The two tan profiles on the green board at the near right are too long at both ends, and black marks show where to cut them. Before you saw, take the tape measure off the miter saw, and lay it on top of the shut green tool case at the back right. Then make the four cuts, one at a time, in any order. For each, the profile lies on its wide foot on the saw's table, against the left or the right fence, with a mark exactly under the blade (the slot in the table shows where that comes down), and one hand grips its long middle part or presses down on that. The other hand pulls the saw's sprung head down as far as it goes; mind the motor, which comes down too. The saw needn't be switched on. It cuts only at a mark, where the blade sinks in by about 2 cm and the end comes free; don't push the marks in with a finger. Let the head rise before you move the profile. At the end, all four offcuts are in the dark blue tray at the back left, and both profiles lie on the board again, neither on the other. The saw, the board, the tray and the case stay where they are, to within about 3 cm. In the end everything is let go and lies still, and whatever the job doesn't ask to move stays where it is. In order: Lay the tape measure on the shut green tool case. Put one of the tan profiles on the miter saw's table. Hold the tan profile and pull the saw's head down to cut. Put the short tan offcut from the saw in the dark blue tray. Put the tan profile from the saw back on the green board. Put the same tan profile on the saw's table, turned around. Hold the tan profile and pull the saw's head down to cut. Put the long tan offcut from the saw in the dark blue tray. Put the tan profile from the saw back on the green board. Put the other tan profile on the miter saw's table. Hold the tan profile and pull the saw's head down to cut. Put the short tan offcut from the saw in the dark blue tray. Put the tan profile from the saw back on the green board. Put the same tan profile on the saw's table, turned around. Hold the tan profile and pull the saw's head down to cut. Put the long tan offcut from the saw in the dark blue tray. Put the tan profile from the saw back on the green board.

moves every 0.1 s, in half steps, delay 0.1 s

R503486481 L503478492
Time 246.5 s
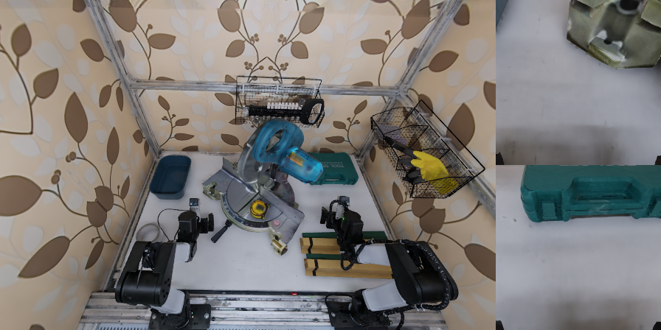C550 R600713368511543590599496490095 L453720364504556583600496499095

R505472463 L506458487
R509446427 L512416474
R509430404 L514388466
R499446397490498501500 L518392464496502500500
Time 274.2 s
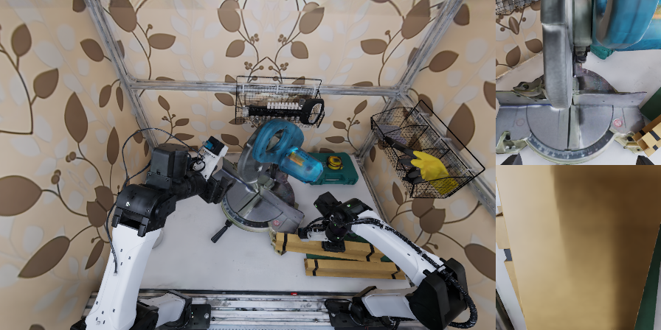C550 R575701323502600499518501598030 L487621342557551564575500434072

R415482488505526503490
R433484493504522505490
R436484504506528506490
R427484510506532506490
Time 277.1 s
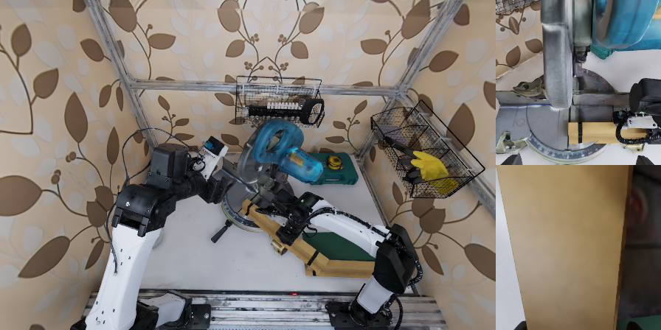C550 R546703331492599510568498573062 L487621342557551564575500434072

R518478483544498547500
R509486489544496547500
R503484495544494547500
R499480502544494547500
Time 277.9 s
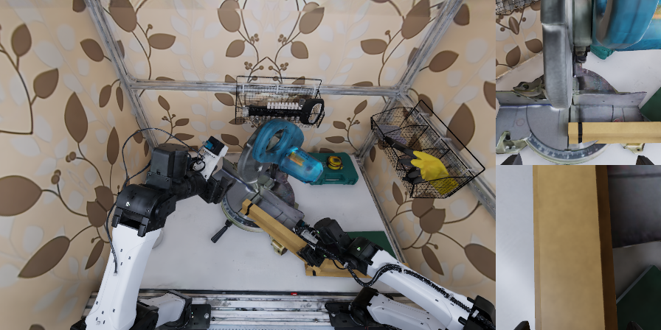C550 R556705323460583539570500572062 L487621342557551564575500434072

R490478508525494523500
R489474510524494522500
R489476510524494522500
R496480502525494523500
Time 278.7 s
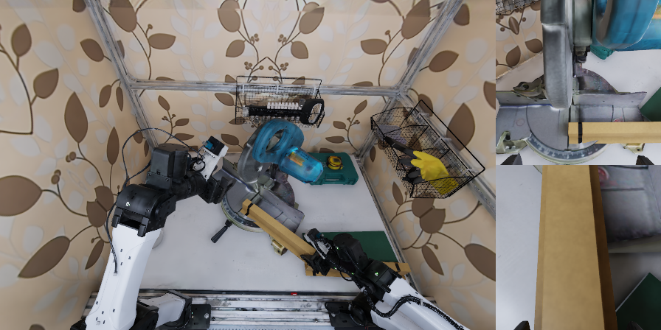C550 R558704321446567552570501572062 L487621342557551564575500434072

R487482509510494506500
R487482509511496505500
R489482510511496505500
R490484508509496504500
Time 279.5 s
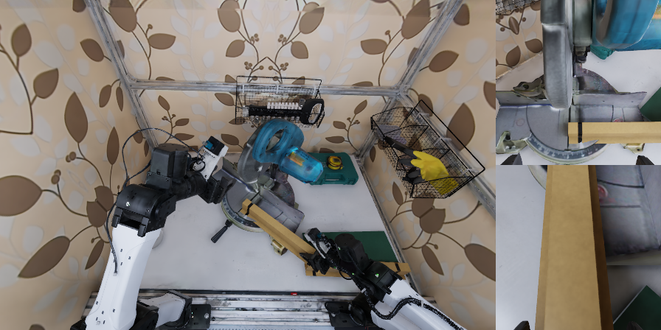C550 R557702322444563554569499573062 L487621342557551564575500434072

hold
R500498500500500500460
R500498500500500500460
R500498500500500500467
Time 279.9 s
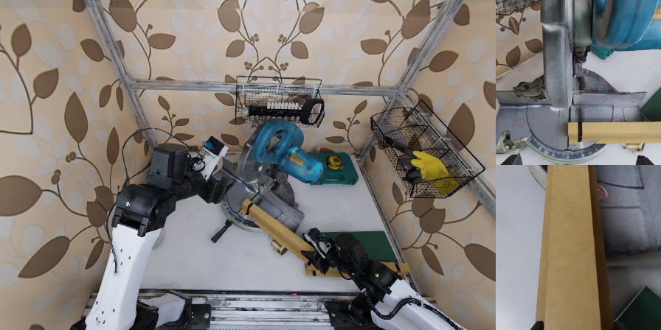C550 R556702322443563553568499574030 L487621342557551564575500434072

R502498501500502500481
R502498501500502500482
R502498501500502500482
hold
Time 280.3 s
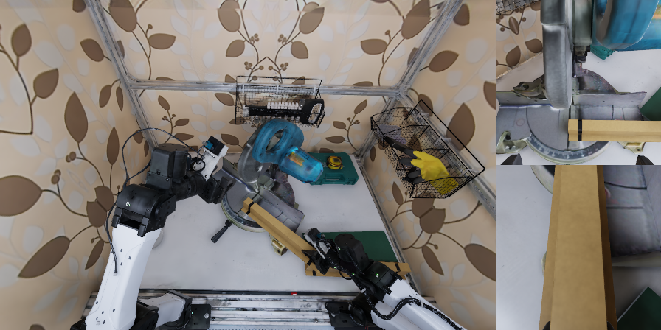C550 R556702322443563553568499573030 L487621342557551564575500434072

hold
R501488503501500503490 L513486506506500494495
R500480504502500504490 L524472511512500489495
R503474518504500505490 L541450521521500482495
R503472533506500506490 L551436528525498476500
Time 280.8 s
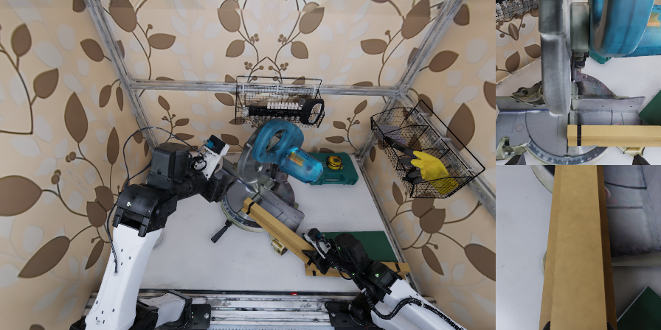C550 R557702322443563553568499573030 L490618343560546565574500433067

R503470540507500507490 L547436527525496476500
R499472549507498507490 L548434536526494474500
R495474556509496508490 L551430540526494474500
R494474558510496506490 L548432540526494474500
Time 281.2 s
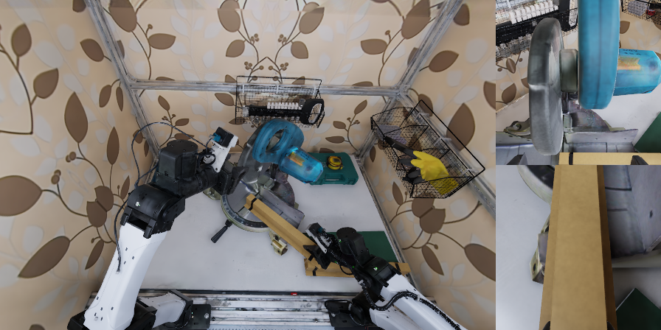C550 R559702327445564553569501572030 L499609346565530570573500432065

R495478549508494505490 L551440550522494476500
R497482538508494503490 L554446556520494480500
R499488531505494503490 L556452557517494480500
R498490522505494503490 L541458543514494485500
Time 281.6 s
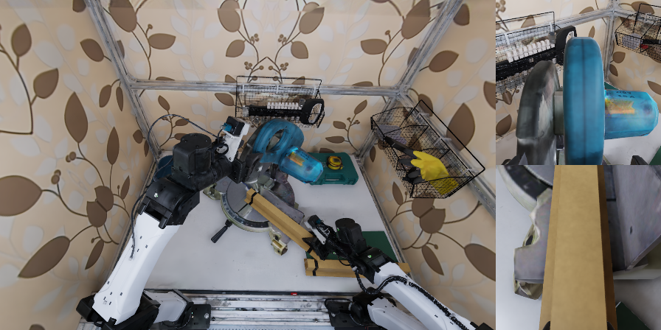C550 R559702333445565553569500573030 L509603353567519571573500431065

R497488515505496503490 L529462536513494487500
R496488509505496503490 L522462528511496490500
R496488507 L522466528508496491500
R496488507 L522478528504496493500
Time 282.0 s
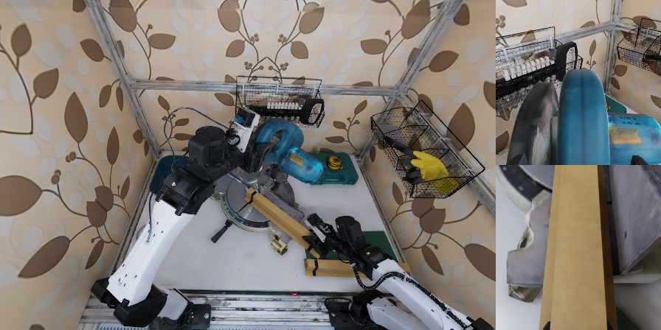C550 R559702334444565552568500573030 L513600359567514573573500432065

R496488507 L521488523503496495500
R496488507 L516488520
R494488506 L514486516
R494488506 L512484515
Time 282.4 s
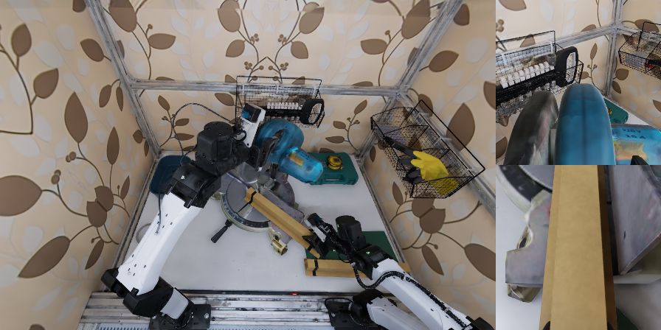C550 R559702335444565552568500573030 L516601362567513573574500433065

R495488504 L513486513
R495488504 L513488513
R495488504 L510488511
R495488504 L505488508
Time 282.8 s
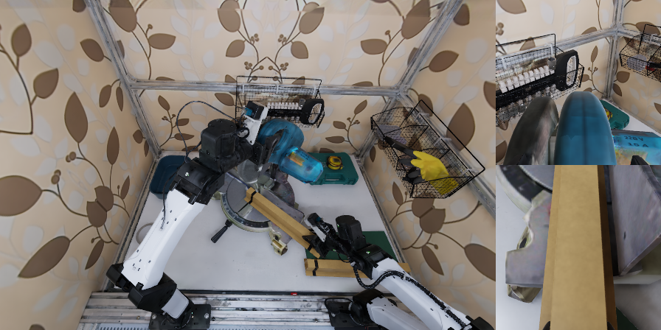C550 R559702335444564552568500574030 L518600364567513573574500433065

R495488504 L502488504
R497490505 L502488501
R497490505 L502490501
R497490505 L502490501
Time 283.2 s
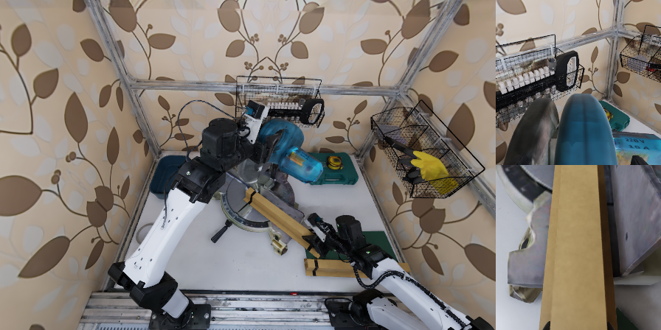C550 R559702335443564552567500574030 L518600364567513574574500433065

R498490506 L502492501
R498492506 L501494503
R500494504
R498496503
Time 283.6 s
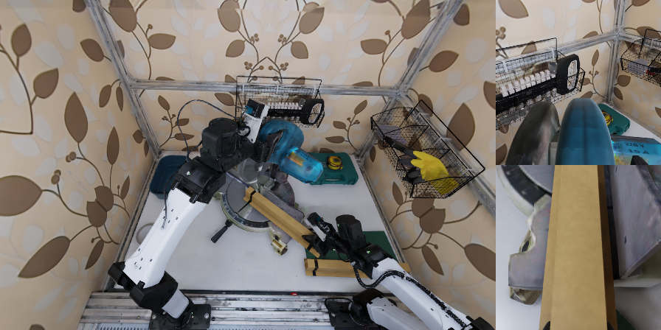C550 R559701335443564552567500574030 L518599364566511574575500433065

hold
hold
hold
hold
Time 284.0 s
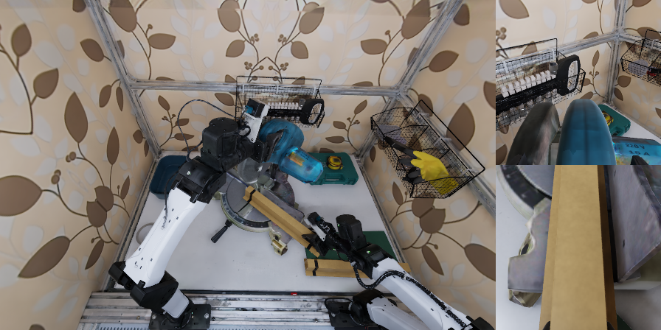C550 R558701335443563553567499574030 L518599364566511574575500434065

hold
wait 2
R503504499 L507502507499502502491
R504508500498502499490 L515502514499502502491
R505516503 L520504520499500502488
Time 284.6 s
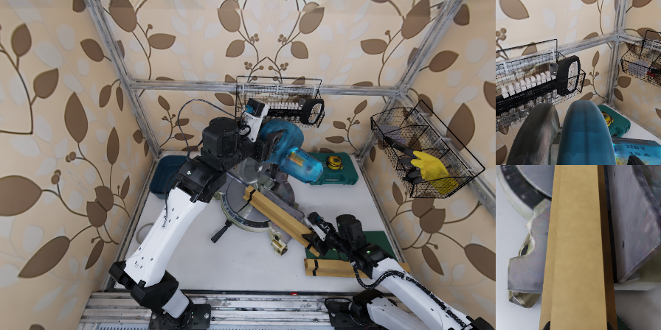C550 R558700335443563553567499574030 L519598365566510574575500434059

R507522504495502497490 L520512520497500501493
R508522503495502497490 L514512511496500502482
R507522500495502497490 L506510509499500502482
R505518496 L502514511498498503482
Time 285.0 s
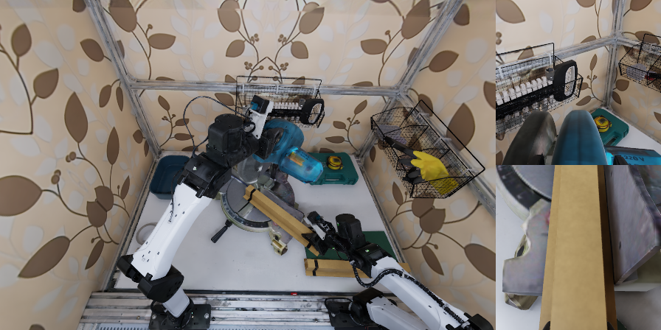C550 R559701336443563553568499574030 L522597366567509573574499432035

R505516496 L501520513497498505482
R505516496 L501524513496498507482
R505518496 L501524513496498507491
R505516496 L502524511496500507491
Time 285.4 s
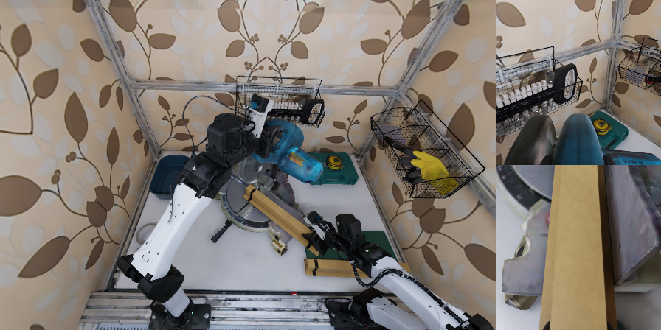C550 R559701337443563553568499574030 L521596366567508574574499433031

R505516496 L492530497499500502491
R505514496 L484538485503500499490
R504508498 L467554467509500494490
R504506498 L457566456510500492490
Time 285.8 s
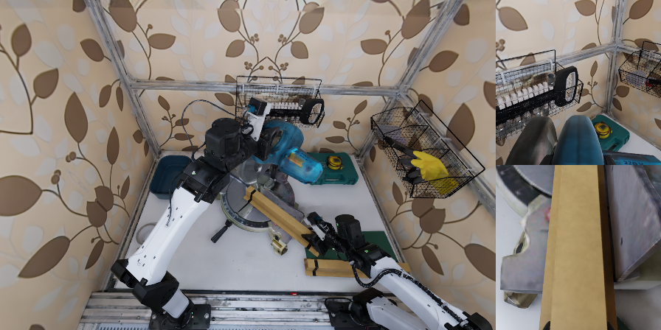C550 R559702336443563553568500574030 L519598364567503574574500433030

R504506498 L451570450511500490490
R504506498 L452572453512500489490
R504506498 L453576451513502487490
R504506498 L453580451513502487490
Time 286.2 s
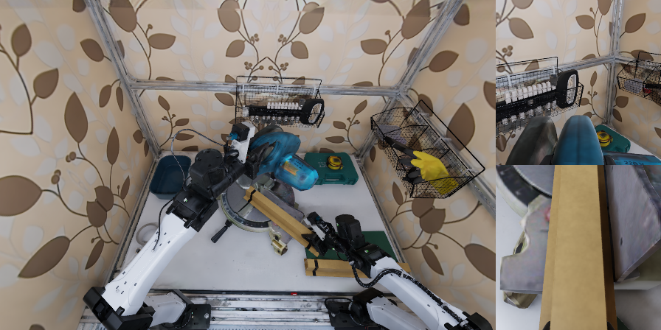C550 R559702336443563553568499574030 L512606356566488574574500433030

R504506498 L455582455513502487490
R504506498 L456586458513500487490
R502506497 L458588459513500487490
R502506497 L461588461513500487490
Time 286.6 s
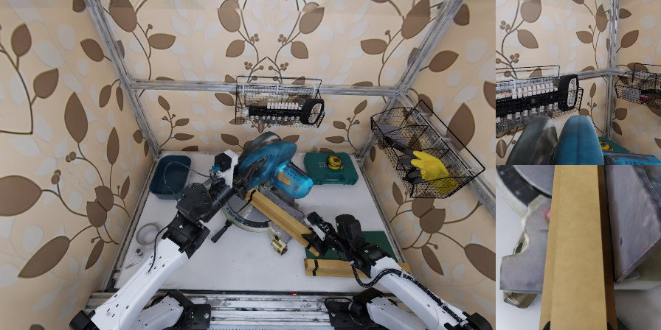C550 R559702336443563553568499574030 L504616348564473572574500433030

R502506497 L463586465513502487490
R502506497 L472574473509502489490
R502506497 L478562479507502493490
R502506497 L480550480506500494490
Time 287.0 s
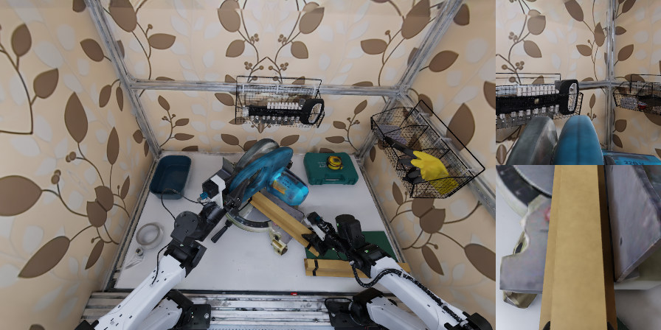C550 R559702336443563553568499574030 L499625342562461569574500433030

R502506497 L481550481506500494490
R502506497 L481550481506500494490
R502506497 L483550482506502494490
R502506497 L481550481506502494490
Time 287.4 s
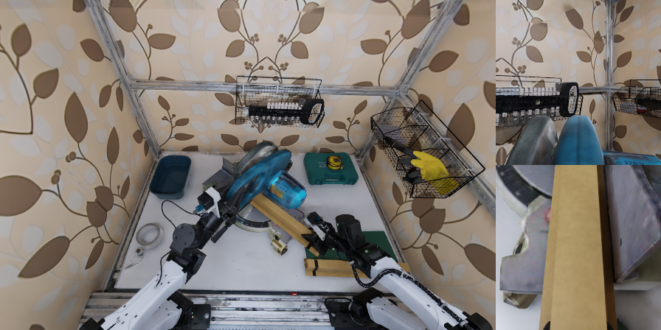C550 R559702336443563553568499574030 L497630340560456567574500433030

R502506497 L481550481507502493490
R500506496 L481550481507500493490
R500506496 L483550482507500493490
R502506497 L482548484507500493490
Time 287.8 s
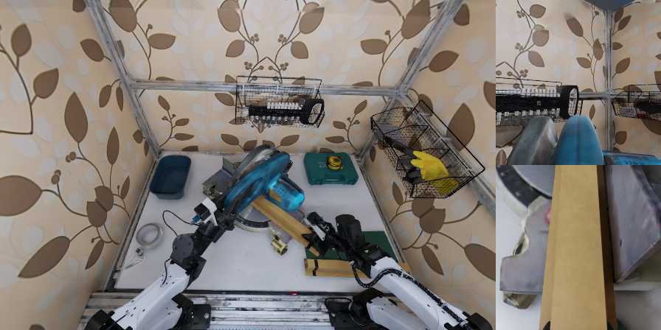C550 R559702336443563553568499574030 L495636337557449564574500433030

R502506497 L483548482507502493490
R502506497 L487536487503502495490
R500506496 L491524492
R502506497 L494520494
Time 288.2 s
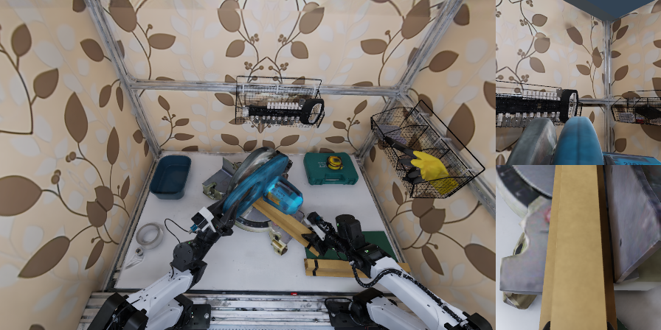C550 R559702336443563553568499574030 L493639336555444561574499433030

R502506497 L493520496
R502506497 L502502504490500508490
R500506496 L511484512484500514490
R502506497 L522464528477500521490
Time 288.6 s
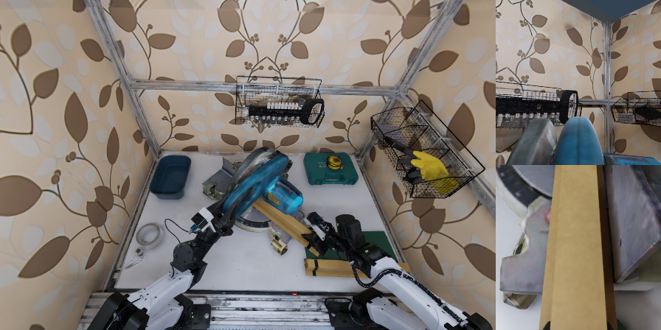C550 R559702336443563553568499574030 L494638336556445562574500433030

R502506497 L531454537470500524490
R502506497 L535448542468500527490
R500506496 L527472532474500522490
R502506497 L526470531474500522490
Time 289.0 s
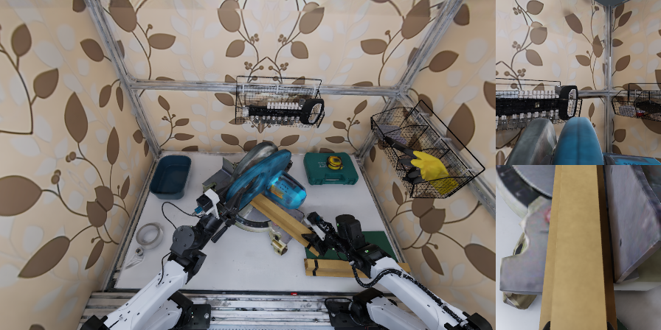C550 R559702336443563553568499574030 L498626341561457567574500433030

R502504497 L527468532474500522490
R502506497 L533456538472500525490
R500504496 L523474527477500521490
R500504496 L523478527477500521490
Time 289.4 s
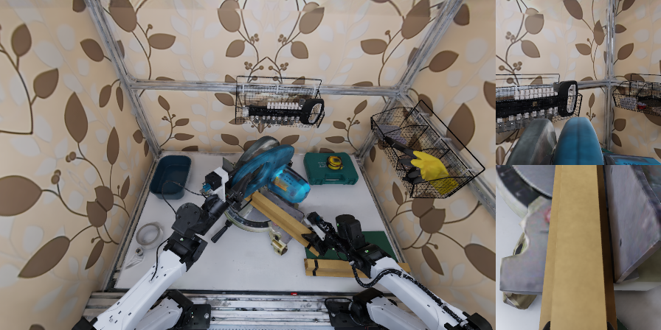C550 R559702336443563553568499574030 L503617347564469570574500433030

R502504497 L528480534474500522490
R502504497 L535470542472500525490
R500504496 L522482528477500521490
R502504497 L526490531477500521490
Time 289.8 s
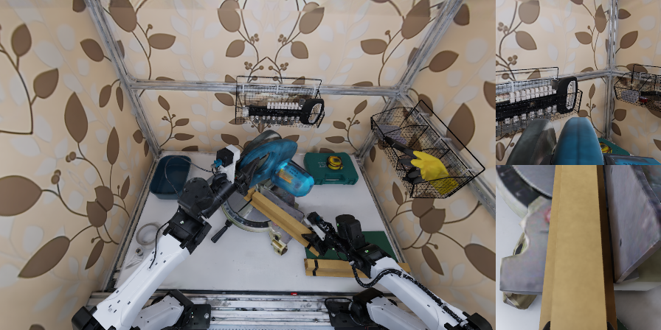C550 R559702336443563553568499574030 L508610352566479572574500433030

R501504498 L529488536474500522490
L537478545471498527490
L526494533477498521490
L524498530477500521490
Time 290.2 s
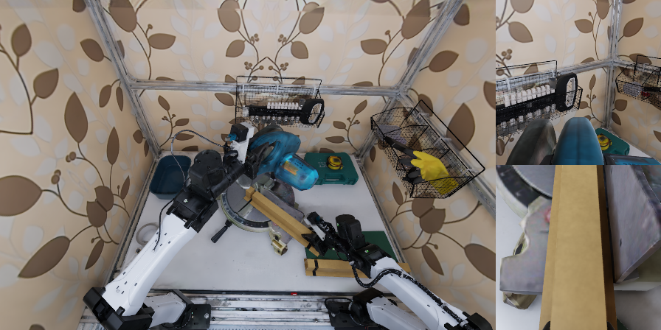C550 R559702336443563553568499574030 L515601359567493574574500433030

L526498531477500521490
L529496533476500523490
L520504527478500519490
L509514515483500515490
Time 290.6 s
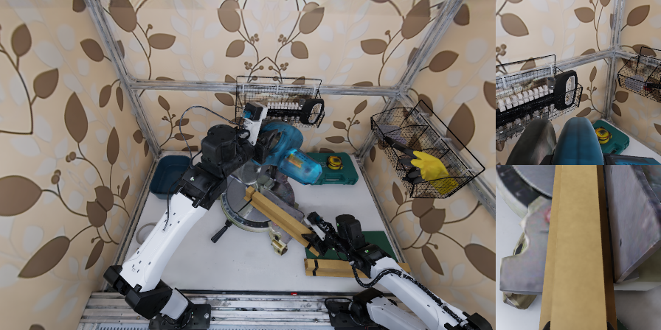C550 R559702336443563553568499574030 L520596365567502574574500433030

L503520507484500514490
L499522502488500511524
L499522502490500508524
L497520501492500505517
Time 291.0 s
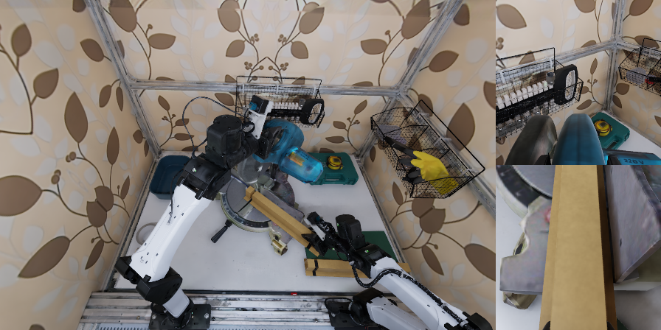C550 R559702336443563553568499574030 L522597366567508574574500433045

L493506496
L493504496
L493506496
R503496495 L472506473
R505492492502500501490 L452506453
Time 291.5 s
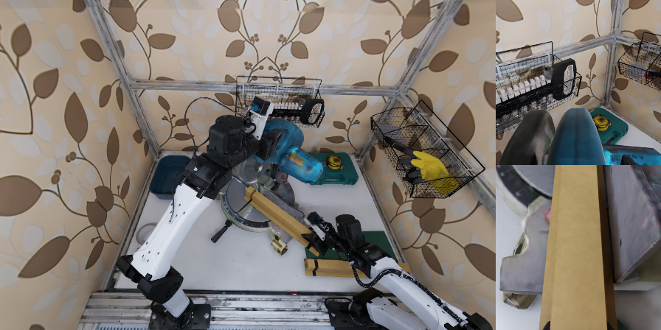C550 R559702336443563553568499574030 L522599366567511573573499432053

R505494492 L455500455
R508488488502500504490 L445476441507500497500
R509482487504500505490 L440462431512500493500
R509478487506500506490 L435468427509500494500
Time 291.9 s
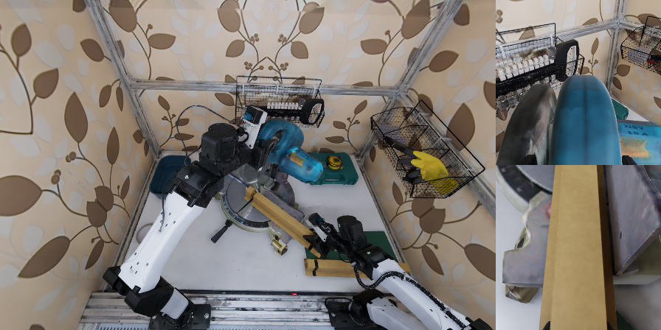C550 R560702335444563553568499573030 L516604361566516574575499434053

R502476482506498506490 L432474425508504495500
R495472482507498507490 L432484428506508499500
R491470485507498507490 L439502435501508503500
R486468484509498508490 L447522445495512508500
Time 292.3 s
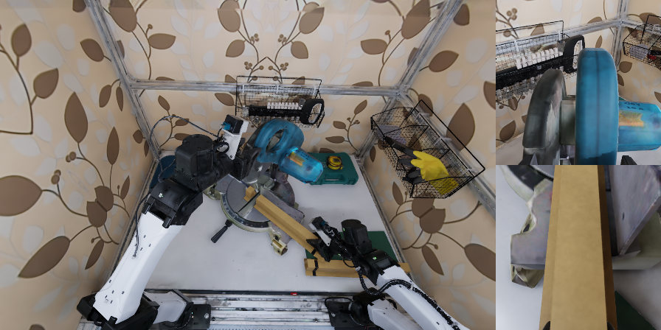C550 R563702330445565552569500573030 L503604352564517575576499435053

R484466485509498508490 L454536454491516511500
R481464485511498509490 L458544461489516514500
R483466494511498509490 L475532465492516509500
R482466503512498510490 L487524465495518508508
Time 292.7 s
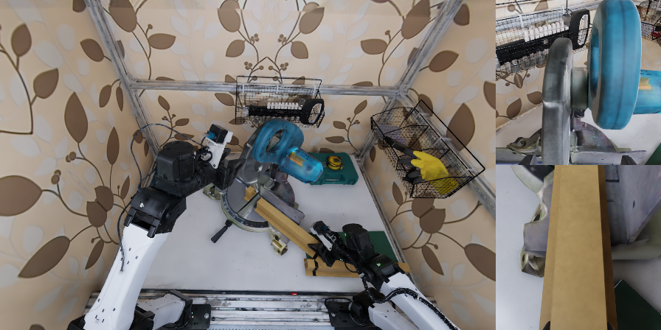C550 R563702326445566552569500573030 L494611349564527572575499433053

R482464513512500510490 L487516468498516506507
R481462514514498511490 L485514471498514506500
R481462514514498511490 L487510472500514504500
R483462515514498511490 L491504473501514503500
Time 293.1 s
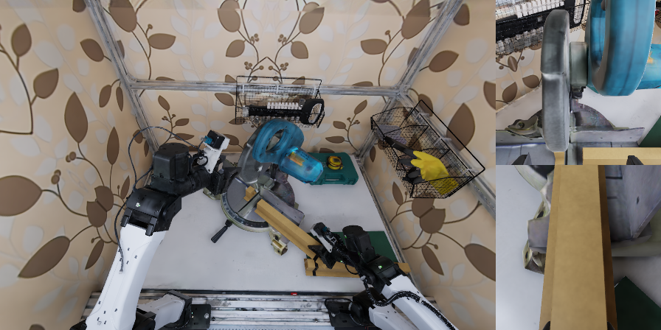C550 R563702325446566552569500573030 L492616347565533568572499431060

R483462515514498511490 L493500474502512501500
R485464516514498511490 L495500475503512502500
R485466516513498509490 L495500478503510502500
R485468516513498509490 L494500480503510502500
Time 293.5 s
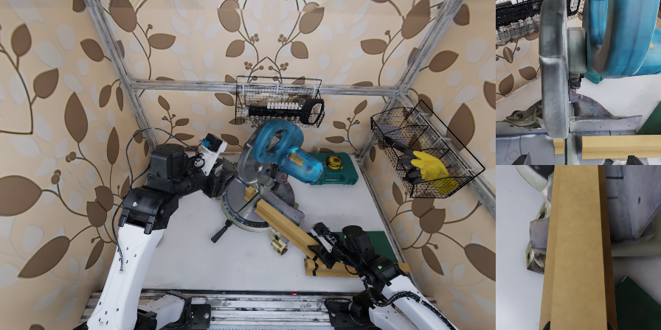C550 R562702325445566551569501572030 L489619346566538565570499429060

R486468517513498509490 L496494481504508500500
R490468520515498507490 L500490481506508499500
R491470518515498507490 L502486482507508497500
R493474515513498506490 L504484483507506497500
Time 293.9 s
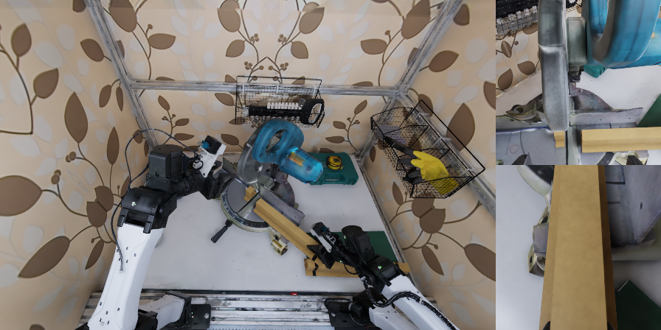C550 R561700326444564552569501573030 L488621346567540563569499428060

R494480510508498505490 L503484485507506497500
R497484505505498503490 L503482485507504497500
R499490502 L504482486507504497500
R499492502 L502484489505502496500
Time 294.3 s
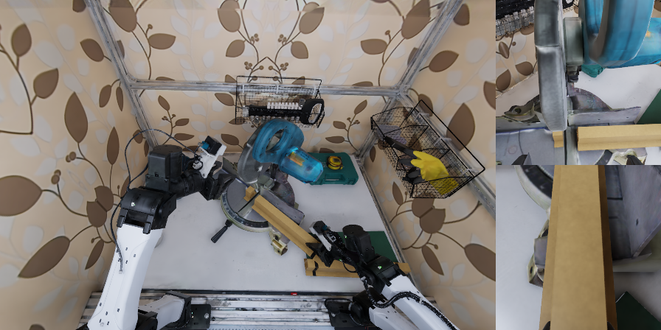C550 R560699327442561553568500573030 L488620344568539563568499427060

R502494501 L502490494
R502496501 L502494501
L502498504
L501498506
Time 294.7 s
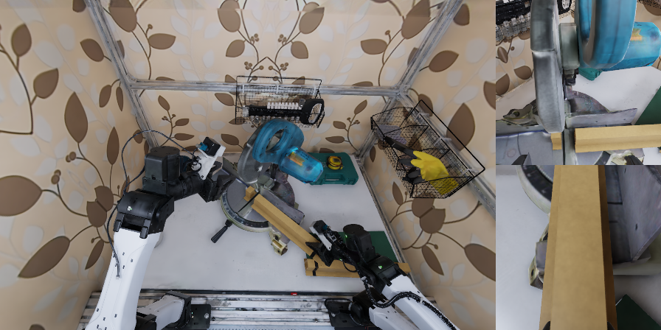C550 R560698327441561554568500574030 L489619343569537563567500426060

L500500504
L500502504
L501502503
hold
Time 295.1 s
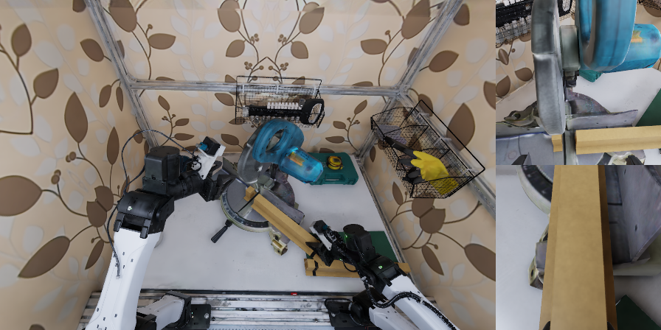C550 R560697327441560554568500574030 L489618343569537563567500426060

hold
R503504499
hold
hold
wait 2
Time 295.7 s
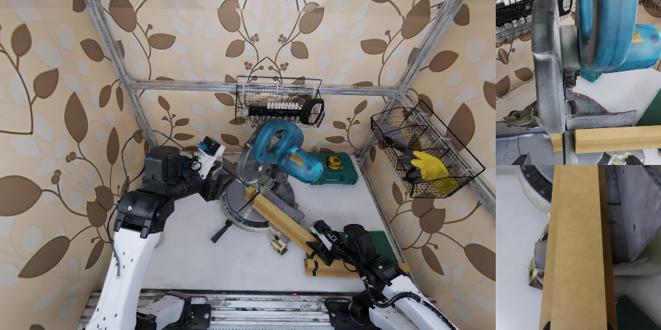C550 R560698327442561554568500573030 L489619344569537563568500426060

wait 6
R495504492 L499520509
R489506484498500499490 L497540515497498501500
R485512476 L497564524494496498508
R483520468495502497490 L494566527497494498508
